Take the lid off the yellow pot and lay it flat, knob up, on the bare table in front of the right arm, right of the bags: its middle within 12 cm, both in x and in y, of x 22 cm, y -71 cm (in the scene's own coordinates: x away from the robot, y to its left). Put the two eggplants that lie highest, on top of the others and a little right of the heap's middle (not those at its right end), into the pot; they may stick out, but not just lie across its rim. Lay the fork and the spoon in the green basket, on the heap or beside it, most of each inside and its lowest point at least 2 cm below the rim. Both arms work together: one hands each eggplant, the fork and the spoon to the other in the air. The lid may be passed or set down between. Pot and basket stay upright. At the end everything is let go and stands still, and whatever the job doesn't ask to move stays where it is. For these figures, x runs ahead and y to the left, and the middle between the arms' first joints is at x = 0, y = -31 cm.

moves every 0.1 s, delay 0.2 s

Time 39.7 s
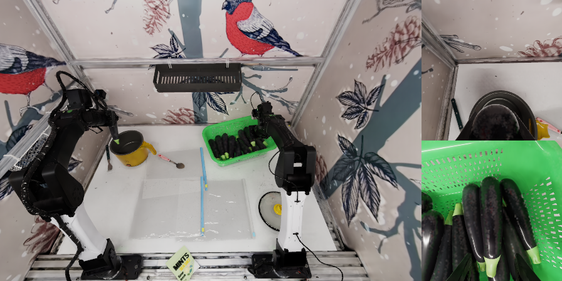C550 R556675406493587548599501513045 L386636399499567575600502500036

R498517516503498501500 L504534501486498498500
R497513515503498501500 L505531500488498498500
R497511515503499501500 L506530500490498498500
R497510512503499501500 L506528499492499498500
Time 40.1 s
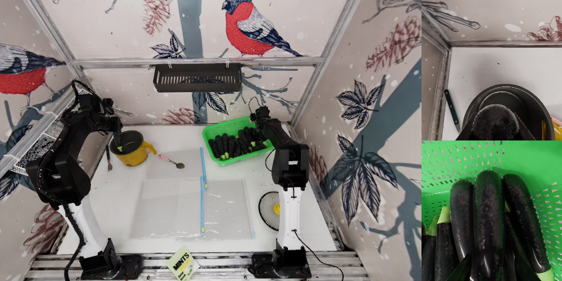C550 R556686410493588546599500514045 L384653401498579562600500503036

R497509508 L505526499494499498500
R497506504 L505519498495499499500
R497505503500499501500 L505515498497499499500
R497505502 L505510499
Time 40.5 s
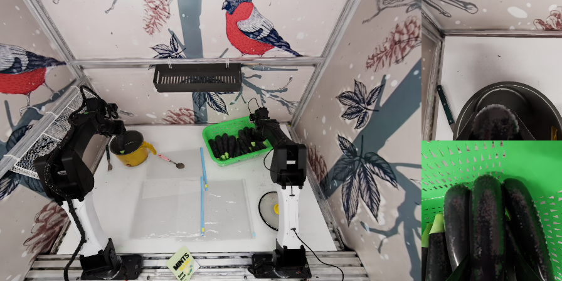C550 R556688413493588547599500515045 L384661402498583556600500503036

R496505501 L505507500
R497505499500499501495 L505503500
R497504499499499501495 L505502501
R497504499499499501494 L505502500
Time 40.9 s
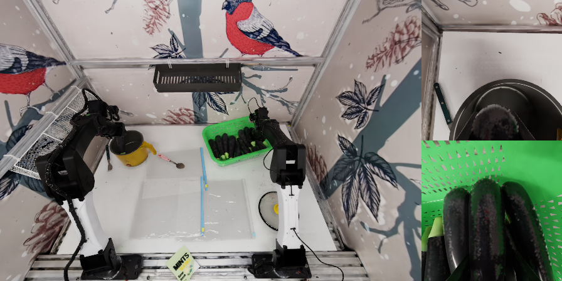C550 R556689414493587548599500515045 L384664401498584555600500504036

R497504499499499501494 L506502500
R498503499500500501494 L505502499
R498501499500500501494 L503502499
R499501499500500500494 L501502499
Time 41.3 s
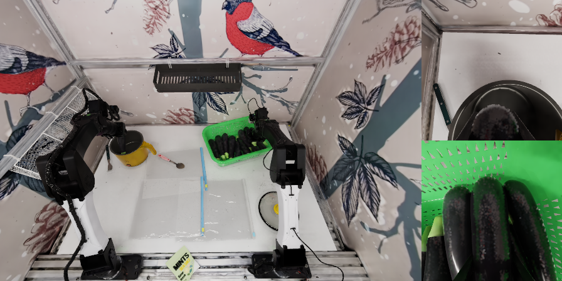C550 R556690413492588547599501515035 L385663402498583555600500504036

R499500499500500500494 L500502499
R499500499500500500494 L500501499
R500500499500500500495
R500500499500500500507
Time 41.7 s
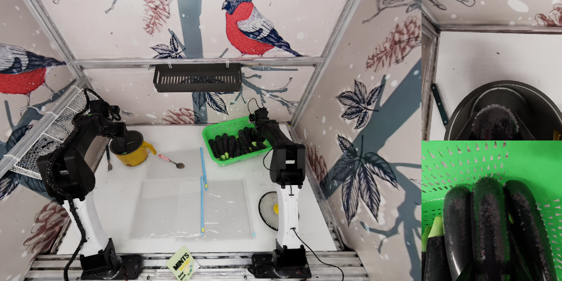C550 R556690413492588547599501515032 L386664402499584555600499504036

R500498499 L500498500500501500523
R500495499 L500498500500501500523
R500490498 L500495500500501500514
R500485498 L499492500
